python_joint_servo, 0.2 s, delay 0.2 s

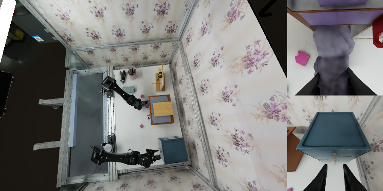R joints -17 88 61 -8 -15 -10, 442 -390 214, 85 2 -53, 2 -100 0, 35. L joints -40 110 68 -28 -18 -36, 345 78 42, 45 2 -89, -1 -100 -3, 47. Camera 352 -168 1279, 3 27 -96, 99 -11 0
right.servo_j([-0.303, 1.528, 1.073, -0.143, -0.265, -0.178])
right.gripper.move(0.035)
left.servo_j([-0.706, 1.915, 1.180, -0.490, -0.311, -0.630])
left.gripper.move(0.047)

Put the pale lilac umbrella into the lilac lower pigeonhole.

right.gripper.move(0.036)
left.servo_j([-0.707, 1.916, 1.182, -0.484, -0.283, -0.633])
left.gripper.move(0.030)
